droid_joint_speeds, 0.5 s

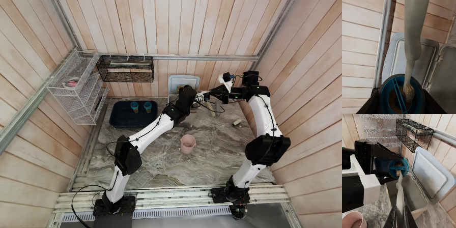R joints -9 103 111 -55 -67 -50, 431 -224 364, 41 87 -29, 91 -41 7, 9. L joints -49 123 121 -12 -31 67, 473 -109 340, 94 -29 -20, -26 -20 -94, 56. Camera -92 52 865, 61 -8 -79, -9 -100 3

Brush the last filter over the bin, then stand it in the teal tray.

[0.00, 0.00, 0.00, -0.01, 0.09, 0.14, 1.00, 0.16, -0.01, -0.02, -0.18, 0.16, -0.03, 0.83]
